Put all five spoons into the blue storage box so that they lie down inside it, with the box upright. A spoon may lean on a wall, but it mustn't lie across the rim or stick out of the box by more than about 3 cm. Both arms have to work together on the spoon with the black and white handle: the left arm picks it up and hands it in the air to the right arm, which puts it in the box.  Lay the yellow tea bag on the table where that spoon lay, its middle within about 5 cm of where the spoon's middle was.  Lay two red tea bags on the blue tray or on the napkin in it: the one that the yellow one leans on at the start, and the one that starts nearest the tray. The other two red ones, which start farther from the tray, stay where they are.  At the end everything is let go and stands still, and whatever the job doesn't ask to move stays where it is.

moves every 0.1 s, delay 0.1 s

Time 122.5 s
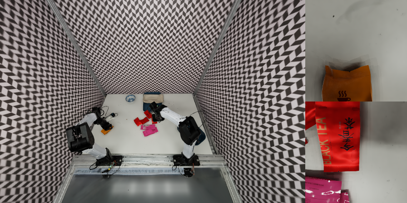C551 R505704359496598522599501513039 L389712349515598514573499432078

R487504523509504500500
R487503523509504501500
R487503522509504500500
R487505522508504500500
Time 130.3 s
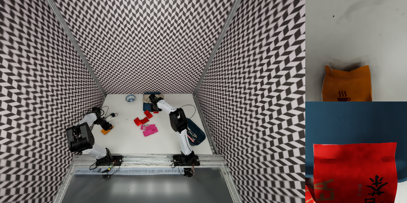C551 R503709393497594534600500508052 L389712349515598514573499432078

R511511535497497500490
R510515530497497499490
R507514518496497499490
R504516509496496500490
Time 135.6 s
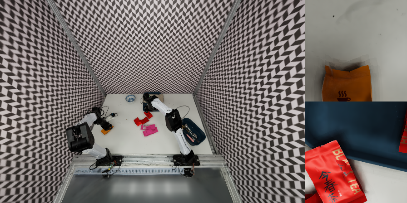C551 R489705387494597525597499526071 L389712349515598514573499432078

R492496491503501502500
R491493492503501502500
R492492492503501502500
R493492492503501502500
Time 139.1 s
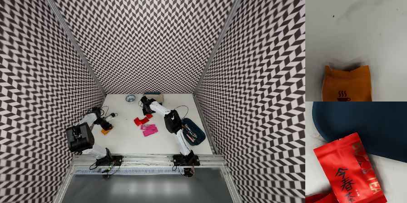C551 R485709382493596527597500526071 L389712349515598514573499432078

R499506502500496500500
R498506503501495501500
R499508503500494500500
R499510502500494500500
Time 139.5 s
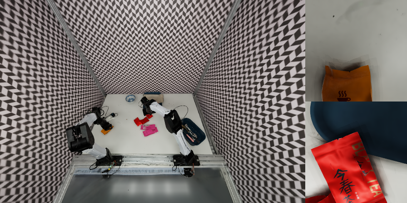C551 R485710383492596527596500528071 L389712349515598514573499432078

R498510503500493501500
R499512503499494501500
R499513502499494501500
R498513503499494501500
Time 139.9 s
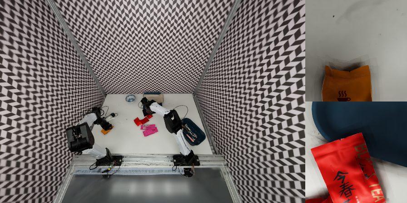C551 R484712383491596528595499532071 L389712349515598514573499432078

R499515502498494500500
R499516502498494500500
R499518502498494500500
R499520501498494500500
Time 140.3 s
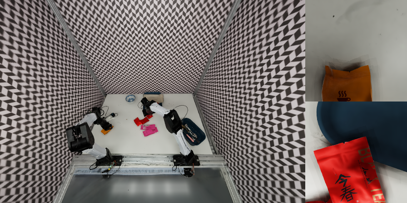C551 R484713384490595529593499536071 L389712349515598514573499432078

R500523501497495500500
R500524501497496500500
R500524502497496500500
R500526501496497499500
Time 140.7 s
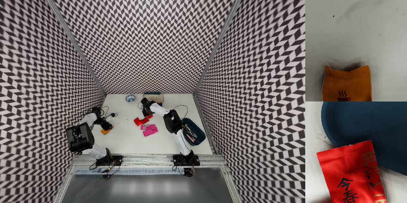C551 R483714384489595530592499539071 L389712349515598514573499432078

R500528501496497499500
R501530501496498499500
R501530501496498499500
R501530500496498499500
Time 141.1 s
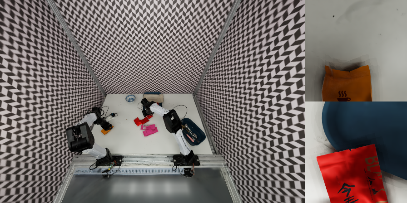C551 R482716384488595530592499539071 L389712349515598514573499432078

R502530500496498499500
R502532499495498499500
R503532498495498499500
R503531498495498499500
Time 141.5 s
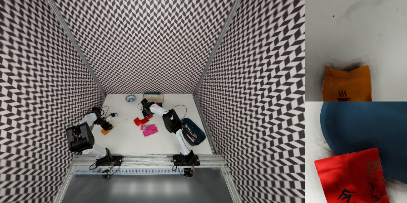C551 R482718385488595530592499540071 L389712349515598514573499432078

R504531497496498498500
R504531498496498499500
R504531498496498499500
R504531498496499499500
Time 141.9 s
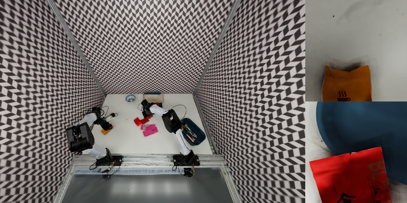C551 R482721384488595530592499540071 L389712349515598514573499432078

R504531498496499499500
R504531498496499499500
R504531497496499498500
R500500500500500500500
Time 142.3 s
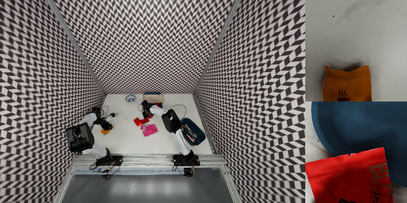C551 R482722384487594530592500540071 L389712349515598514573499432078

R500500500
hold
R503501501
R502501501499500500460
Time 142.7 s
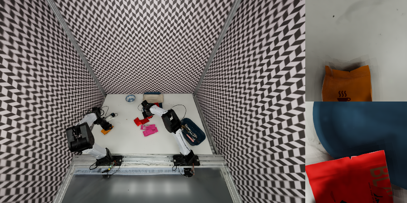C551 R482722385487594531592500540071 L389712349515598514573499432078

R502501501499500500460
R503501501499500500460
R503501501499500500460
R502501501499500500460
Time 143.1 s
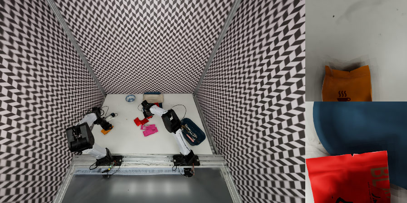C551 R482722385487594531592500540054 L389712349515598514573499432078

R503502501
R502502501
R502495502
R501487503
R499473506
R496459510
R502457519503505503490
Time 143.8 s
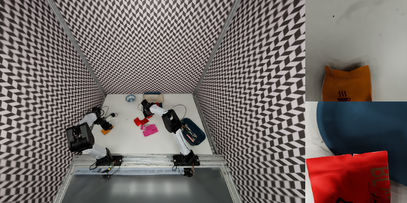C551 R481718385487594530592500540054 L389712349515598514573499432078

R511466524503510503490
R518486531503514504490
R519496541504517505490
R515503539505515504490
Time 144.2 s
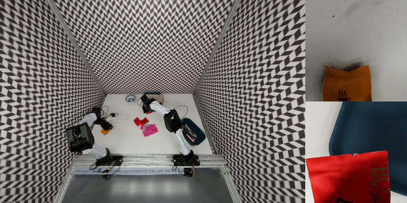C551 R481707392484592536594503533054 L389712349515598514573499432078

R510519540504514503490
R506532537503513503490
R503536538502512503490
R503530528502509502490
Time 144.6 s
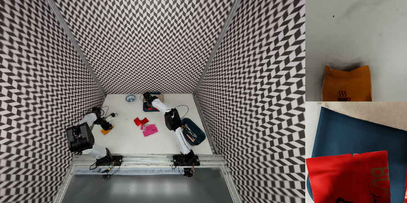C551 R484709404486589543598506519054 L389712349515598514573499432078

R501526524502506502490
R502523520502505501490
R501524520502504501490
R501528518501503500490
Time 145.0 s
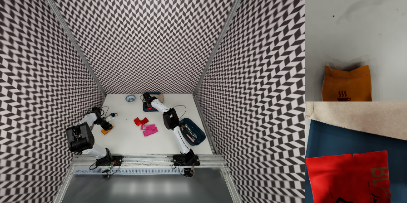C551 R483712408487588545599507515054 L389712349515598514573499432078

R502528515
R503525515
R503522515
R503521515501503501490
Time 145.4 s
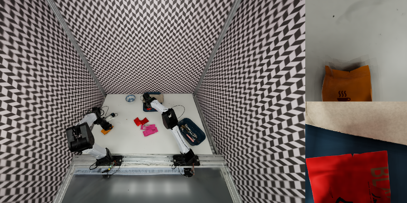C551 R483716410487588545599507515054 L389712349515598514573499432078

R503521514
R504522512
R504520510
R504518509
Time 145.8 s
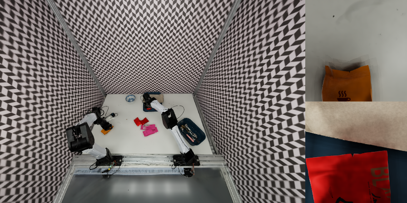C551 R482718411487588546599508514054 L389712349515598514573499432078

R504516509
R504515509
R504516509
R505516508
R505517508
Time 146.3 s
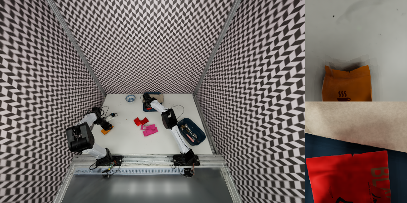C551 R482718412486587547599508514054 L389712349515598514573499432078

R505517508
R505517507
R505517507
R505517507
R505517507
R505517507
R505517507
R505517507
R505517507
R505517507
R505517507
R505517507
R505517507
R505517507
R505516506
R504510505
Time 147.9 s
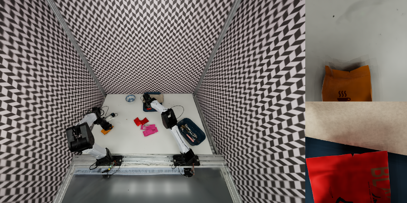C551 R483720413487587547599508513054 L389712349515598514573499432078

R502506502
R502506500
R502507500
R501506499499500499522
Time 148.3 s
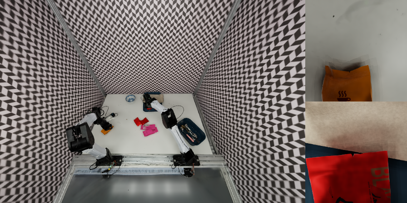C551 R483721414487587547599508512054 L389712349515598514573499432078

R502507499499500499522
R502506499499500499519
R501505500
R501505499
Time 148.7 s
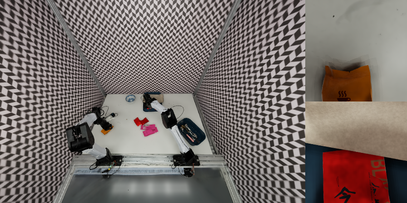C551 R483721414487587547599508512074 L389712349515598514573499432078

R501505499
R501497499
R501489499
R501474499
R502463498
R510460484
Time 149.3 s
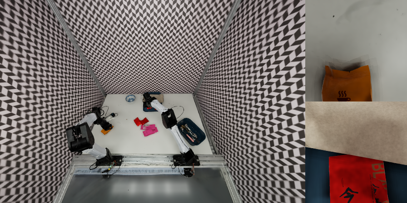C551 R482716415486586549599509512074 L389712349515598514573499432078

R518465469496500497500
R526467456495500497500
R524448459
R513445476504500503500
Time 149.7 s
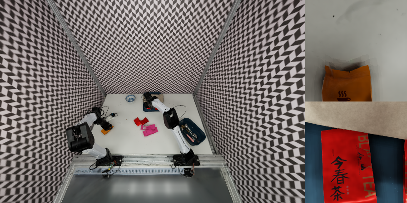C551 R488712406490590542599505512074 L389712349515598514573499432078

R503454491506500504500
R499473498505499503500
R500489496
R500491496
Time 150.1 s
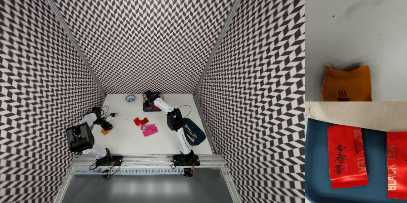C551 R490701403488588546599507512074 L389712349515598514573499432078

R500490496
R500490496
R500490496
R500490496
R500490496
R500489496
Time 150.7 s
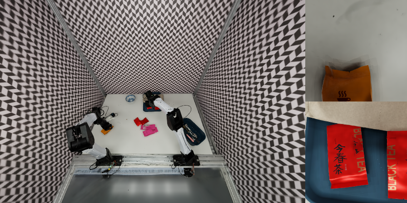C551 R490701403488588545599507512074 L389712349515598514573499432078

R500488497
R500488497
R500487497
R500487497
R500487498
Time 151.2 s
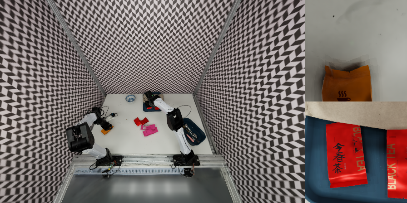C551 R490702402489588545599507512074 L389712349515598514573499432078

R500488498
R500488498
R500488498
R500488498
R500488498
R500489498
R499492499
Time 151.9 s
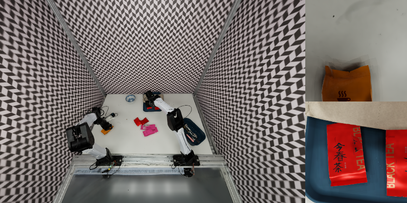C551 R490700402488588546599507512074 L389712349515598514573499432078

R500498499
R499502499
R500503500
R500503500
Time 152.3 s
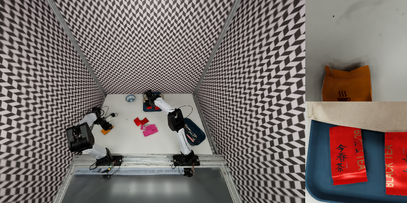C551 R490698402487587547599508512074 L389712349515598514573499432078

R500503500
R499503499
R499503499
R499503500
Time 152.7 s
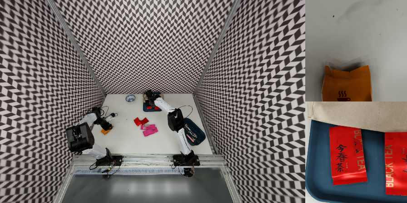C551 R490698402487587547599508512074 L389712349515598514573499432078

R500503500
R500503500
R499503499
R499503499
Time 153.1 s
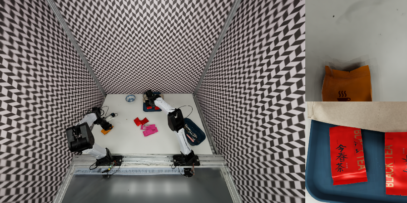C551 R490698402487587547599508512074 L389712349515598514573499432078

R499503499
R500503500
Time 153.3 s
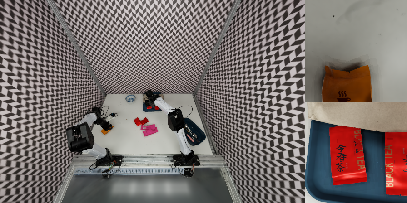C551 R490698402487587547599508512074 L389712349515598514573499432078

done
